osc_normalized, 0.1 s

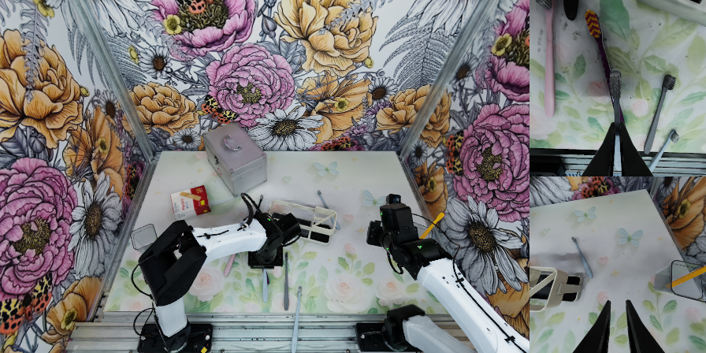R 265 -294 158, 67 -15 -72, -22 -98 -1, 21. L 199 55 56, 8 3 -100, -1 -100 -3, 7. Camera -140 55 883, 65 0 -76, 0 -100 0

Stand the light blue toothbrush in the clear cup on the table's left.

[0.003, 0.053, 0.000, -0.005, 0.022, 0.014, 0.53, 0.017, 0.037, 0.030, 0.004, -0.028, 0.020, 1.00]
